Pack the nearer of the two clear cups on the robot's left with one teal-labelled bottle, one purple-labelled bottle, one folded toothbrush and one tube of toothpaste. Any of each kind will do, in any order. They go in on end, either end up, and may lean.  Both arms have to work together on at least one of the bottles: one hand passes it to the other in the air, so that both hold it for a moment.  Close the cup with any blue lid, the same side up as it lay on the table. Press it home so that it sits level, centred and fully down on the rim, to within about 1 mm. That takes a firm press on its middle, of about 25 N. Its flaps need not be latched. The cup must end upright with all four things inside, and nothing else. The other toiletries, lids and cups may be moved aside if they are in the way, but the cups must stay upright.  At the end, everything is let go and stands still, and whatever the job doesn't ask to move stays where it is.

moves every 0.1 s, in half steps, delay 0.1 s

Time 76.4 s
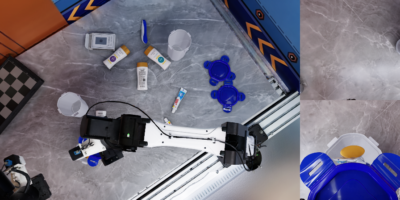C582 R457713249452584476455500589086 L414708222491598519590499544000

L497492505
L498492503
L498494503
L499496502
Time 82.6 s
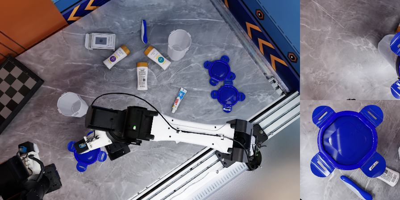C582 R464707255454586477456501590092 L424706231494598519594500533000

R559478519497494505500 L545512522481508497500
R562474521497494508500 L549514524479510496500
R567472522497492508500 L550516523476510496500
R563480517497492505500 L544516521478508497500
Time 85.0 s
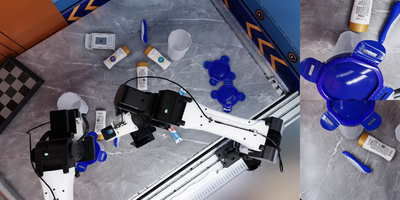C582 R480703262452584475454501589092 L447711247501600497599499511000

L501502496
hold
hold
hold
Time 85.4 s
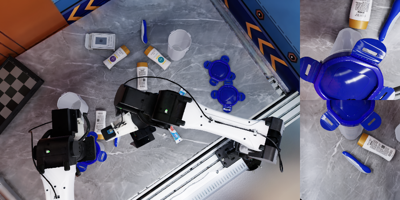C582 R480703262452584475454501589092 L448711246501600496599499511000

hold
L497522493500498500500
L493542486
L493548486
L493534496507498500500
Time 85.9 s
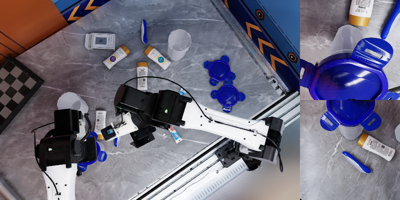C582 R480703262452584475454501589092 L448718243502599489599499511000

L493512510513498502500
L493516510512498500500
L494524506504498501500
L496534499497498501500
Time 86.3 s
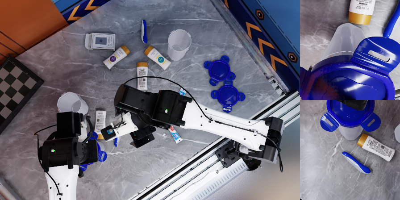C582 R479703262452584475454500589092 L448718243502600493599499511000

L495550492489498498500
L497566486482498498500
L497578479476498496500
L497586475472498496500
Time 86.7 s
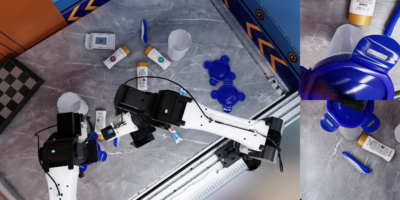C582 R479703262452584475454500589092 L448719243502600493599499511000

L497588472469498496500
L497590472469498496500
L498592470467498495500
L497592467467498495500
L500598464464498496500
L499602461462498497500
L498608458460498495500
L499610457458498494500
L499610457458498494500
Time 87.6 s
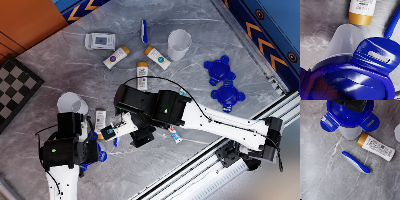C582 R479703262452584475454500589092 L448719243502600492599499511000

L499610457458498494500
L499610457460498495500
L499610457460498495500
L499610457460498495500
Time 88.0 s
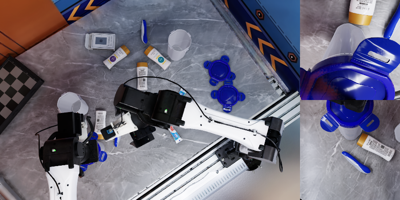C582 R479703262452584475454500589092 L448719243502600492599499511000

L499610457460498495500
L499610457460498495500
L499610457460498495500
L499610457460498495500
L499610457460498495500
L498578470473498497500
L495546485487498498500
L494516498500498500500
L494492513511498502500
L493472510509498501500
L493448510507498500500
L493434503518498502540
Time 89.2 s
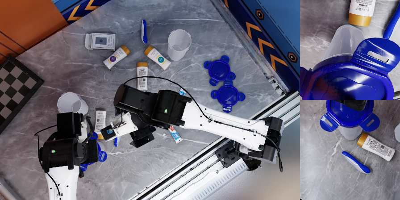C582 R479703262452584475454500589092 L448716244501600496599499511000

L496436488525498502540
L498446466529498502540
L499438461538498503522
L498438466544498505514
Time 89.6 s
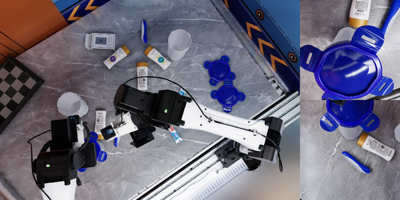C582 R479703262452584475454500589092 L448707241500600507599499511056

L497442475546498506500
L495464490533498505500
L494482506522498503500
L493496515513498502500
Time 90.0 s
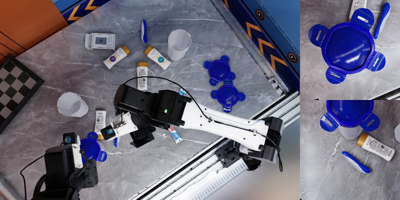C582 R479703262452584475454500589092 L449700236499597523599499511059

L494504513509498501500
L493502510506498502500
L495500508506498502500
L496498507506498502500
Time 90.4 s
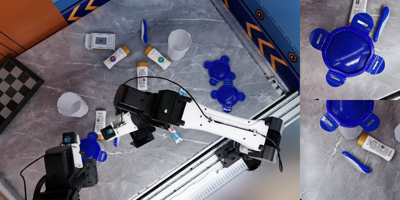C582 R479703262452584475454500589092 L449700237499597524599499511059

L495498504
L494496501
L496494499
L497496498
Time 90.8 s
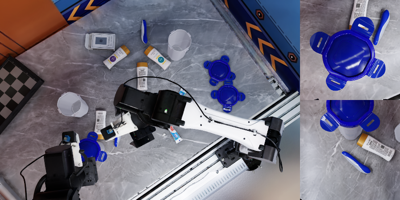C582 R479703262452584475454500589092 L448700237498597526599499512059

hold
hold
hold
hold
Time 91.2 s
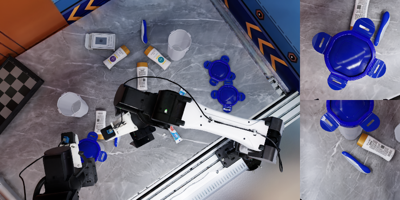C582 R479703262452584475454500589092 L448700237498596526599499512059

hold
hold
hold
hold
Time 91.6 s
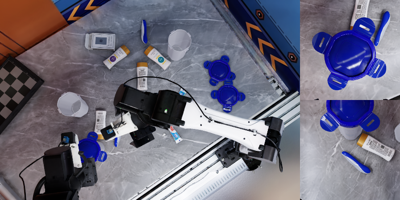C582 R479703262452584475454500589092 L448700237498596526599499512059

hold
hold
hold
hold
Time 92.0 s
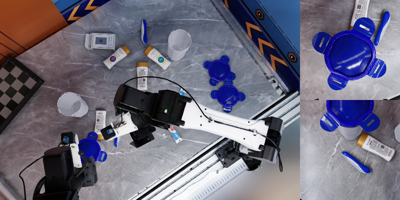C582 R479703262452584475454500589092 L448700237498596526599499512059

hold
hold
hold
hold
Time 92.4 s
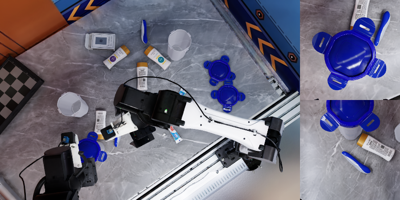C582 R479703262452584475454500589092 L448700237498596526599499512059

done
